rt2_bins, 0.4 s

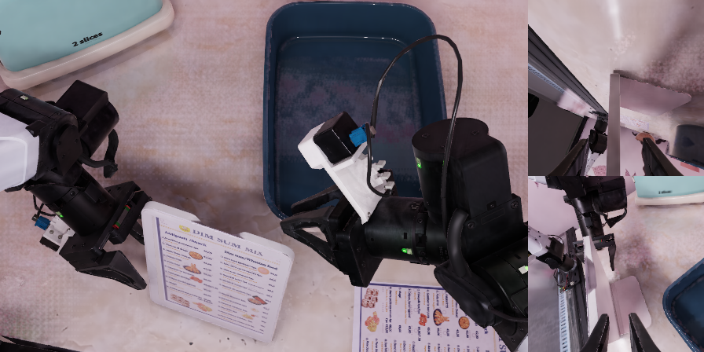R 202 -30 226, 11 84 -53, 86 -35 -38, 15. L 160 145 85, -33 -60 -73, 94 -15 -30, 47. Camera 8 -28 808, 37 7 -93, 18 -98 0

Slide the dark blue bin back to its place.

0 153 106 127 112 137 98 183 133 143 134 128 128 129 111
